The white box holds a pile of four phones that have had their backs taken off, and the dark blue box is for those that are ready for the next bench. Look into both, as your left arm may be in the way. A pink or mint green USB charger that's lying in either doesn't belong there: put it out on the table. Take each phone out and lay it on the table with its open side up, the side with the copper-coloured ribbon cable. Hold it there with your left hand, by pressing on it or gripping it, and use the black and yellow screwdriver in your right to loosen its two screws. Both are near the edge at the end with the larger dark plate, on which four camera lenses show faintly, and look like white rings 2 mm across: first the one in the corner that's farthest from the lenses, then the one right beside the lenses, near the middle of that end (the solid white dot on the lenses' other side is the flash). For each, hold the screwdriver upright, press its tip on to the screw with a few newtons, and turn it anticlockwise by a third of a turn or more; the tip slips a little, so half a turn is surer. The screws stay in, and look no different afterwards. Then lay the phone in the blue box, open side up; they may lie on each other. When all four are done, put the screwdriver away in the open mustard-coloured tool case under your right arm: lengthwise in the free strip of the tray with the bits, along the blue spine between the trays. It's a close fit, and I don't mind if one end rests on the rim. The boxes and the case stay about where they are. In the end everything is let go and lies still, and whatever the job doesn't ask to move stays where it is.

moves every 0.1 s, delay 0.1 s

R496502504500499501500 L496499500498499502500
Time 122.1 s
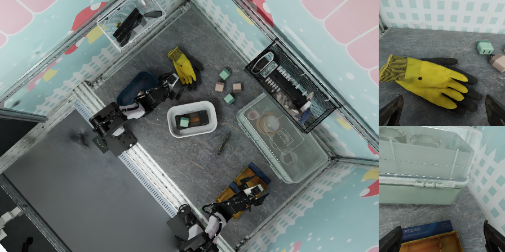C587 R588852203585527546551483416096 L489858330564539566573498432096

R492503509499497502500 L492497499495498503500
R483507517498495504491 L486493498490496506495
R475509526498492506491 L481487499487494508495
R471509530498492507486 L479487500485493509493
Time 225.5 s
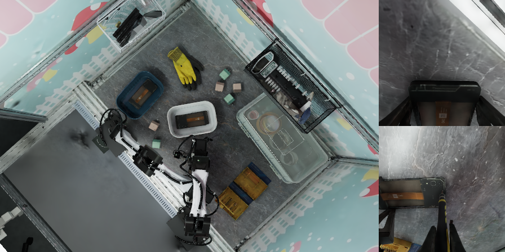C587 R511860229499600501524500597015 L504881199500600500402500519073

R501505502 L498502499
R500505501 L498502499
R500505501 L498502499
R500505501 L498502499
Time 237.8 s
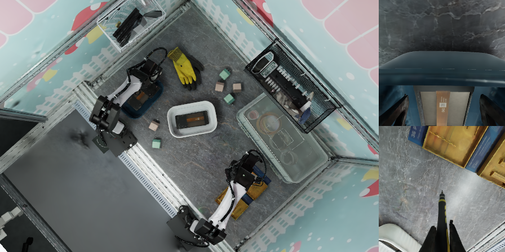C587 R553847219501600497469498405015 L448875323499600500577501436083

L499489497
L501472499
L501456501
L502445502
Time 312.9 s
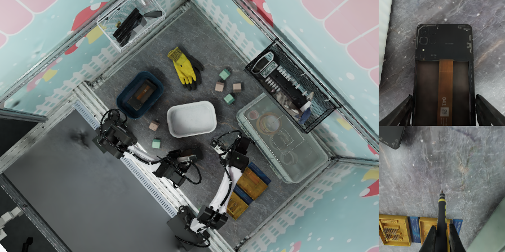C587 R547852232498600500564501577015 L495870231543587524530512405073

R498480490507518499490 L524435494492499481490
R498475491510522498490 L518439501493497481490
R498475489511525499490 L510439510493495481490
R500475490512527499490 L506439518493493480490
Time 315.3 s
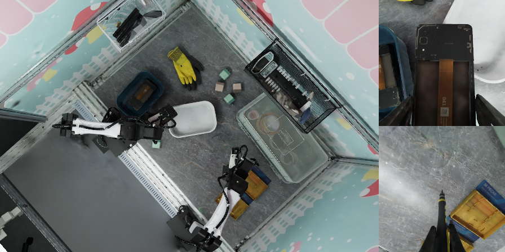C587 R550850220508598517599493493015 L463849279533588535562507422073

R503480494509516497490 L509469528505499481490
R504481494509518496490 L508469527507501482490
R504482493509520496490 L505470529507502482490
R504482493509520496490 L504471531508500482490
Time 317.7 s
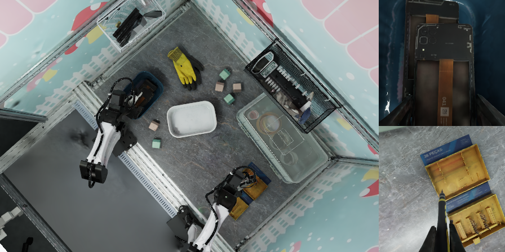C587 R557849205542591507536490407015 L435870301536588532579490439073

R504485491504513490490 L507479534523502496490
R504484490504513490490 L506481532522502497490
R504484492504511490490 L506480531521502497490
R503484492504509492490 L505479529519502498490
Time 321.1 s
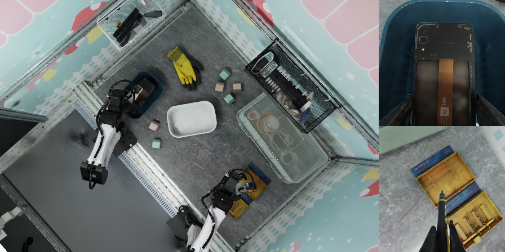C587 R558846202553585502519491402015 L437866309539579548577500437073

R503501489499514495490 L499508499495500504490
R504501483499519493490 L498509500495499504490
R505502478498524492490 L498508501496499504490
R505502475498528490490 L499507502498499503490
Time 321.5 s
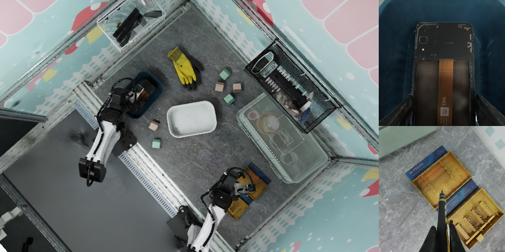C587 R559847200555583496507491401015 L437868309536583543577499436073

R505502474498530489490 L499506503
R505500473499530488490 L500505504
R505499472499531488490 L500506503
R505498471498531487490 L500507502
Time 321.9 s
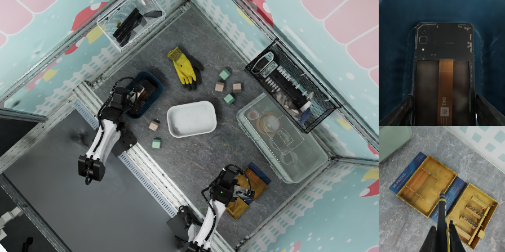C587 R560849196559579481481491402015 L437869309535584542577500436073

R504498471498530487490 L499508500
R504495472498530487490 L499509499
R505493473499530486490 L499509498
R505492476498528487490 L498509498
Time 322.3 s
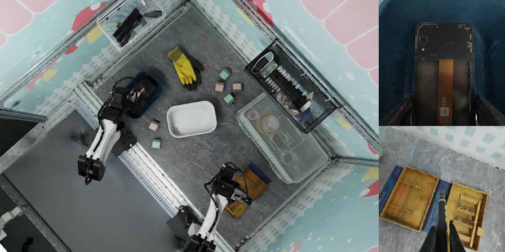C587 R561852189557573464454493412015 L437868310535583543577501437073

R505493478498526488490 L498509498
R504497480497519490490 L499509498
R503499482497513492490 L499506498
R502500484496508495490 L499502500
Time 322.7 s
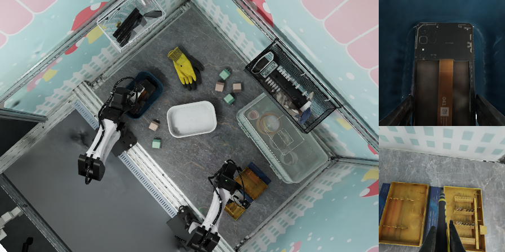C587 R562853186554569453436498424015 L437870309534584542577500437073

R502502485495505496490
R503503487495503497490
R503504489496502497490
R503504490496502498490
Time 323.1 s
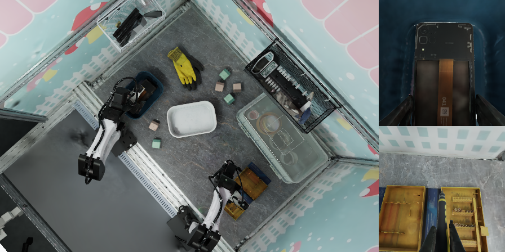C587 R562855184554568451433499426015 L437871309534584542577500437073

R503504491496502498490
R503502491496502498490
R503499490495502498490
R503496490495502498490
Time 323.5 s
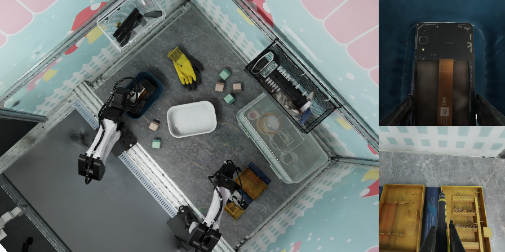C587 R562858184554568451433500426015 L437871309534584542577500437073

R503495490495502498490
R503495490495502498490
R503495490495502498490
R502495491496501499490
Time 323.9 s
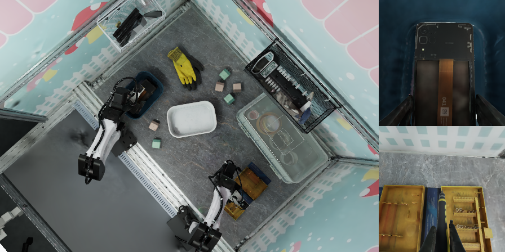C587 R563858184554568450432500427015 L437871309534584542577500437073

R500496493496501499490
R499496495
R499498497
hold
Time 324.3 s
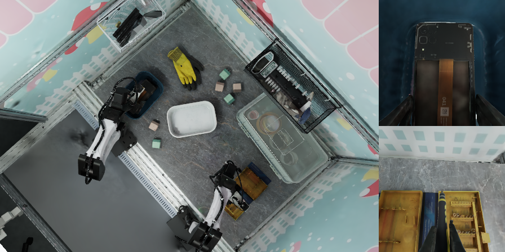C587 R563857182554565447431499428015 L437871309534584542577500437073

hold
hold
hold
L500500500500500500514
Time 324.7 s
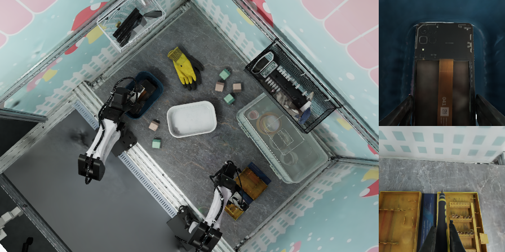C587 R563857181554565446431498428015 L437871309534584542577500437073

L500500499500500500512
L500500499499500500511
hold
hold
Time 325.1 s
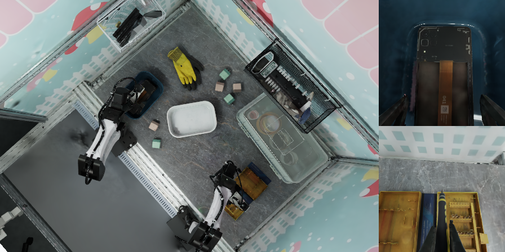C587 R563857181554565446431498428015 L437870309535584543577500437084

hold
R500507500 L500496499
R500515499501501501490 L500490499
R500522498 L500478500
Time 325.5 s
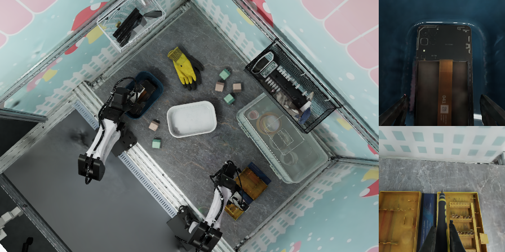C587 R563857181554565446431498428015 L437870309534584542577500437084

R500525498 L500472500
R501519499502502500490 L500477499
R501516501 L499482496
R501513502 L499486494
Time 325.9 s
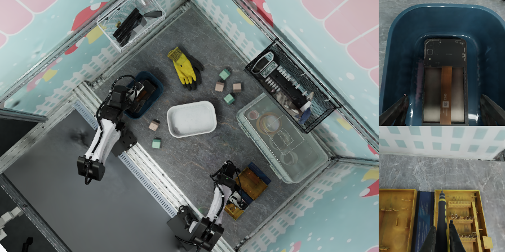C587 R563863181554564445431496428015 L437863310535583543577501437084

R500513500 L499485495
R500512500 L499485497
R499510499 L499488497
R499508499 L499490497
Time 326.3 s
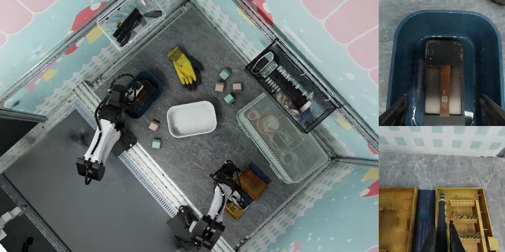C587 R563865181554564446430497428015 L437858310534584542577500437084

R499506499 L499490497
R499505499 L500489498
R499505499 L500489498
R499505498 L500492498
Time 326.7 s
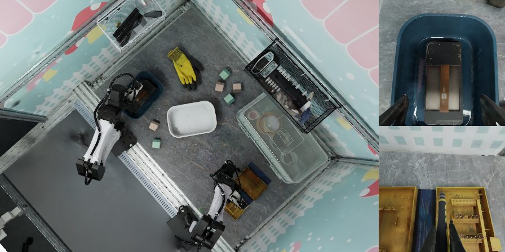C587 R563866181554565446430498428015 L437856310534584542577500437084

R499505498 L499496498
R499503499 L499498498
R499502501 L500498498
R499501501 L500498499
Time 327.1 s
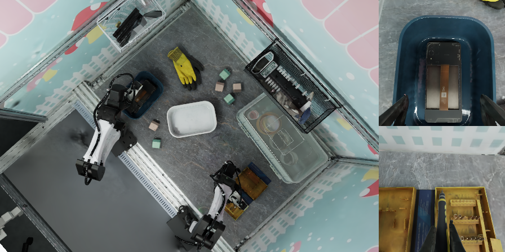C587 R563867181554565446430498429015 L437855309534584542577500437084

L500498499
L500497500
L500498500
hold
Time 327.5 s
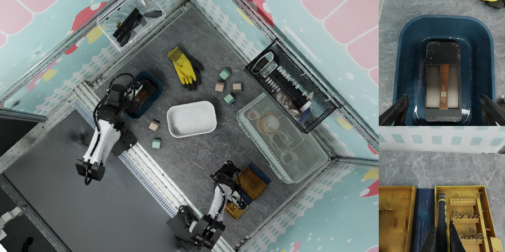C587 R563867181553565446430498429015 L437854309534584542577500437084

hold
hold
R500504500501499501508
R500507500
R499510500502499502500
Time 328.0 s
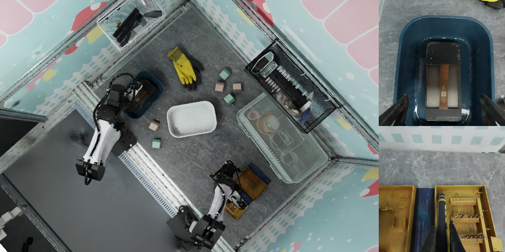C587 R563868181553566446430499429015 L437854309534584542577500437084

R498510502502499503500
R497510503503499504500
R497510504503499504500
R496513504504499505500
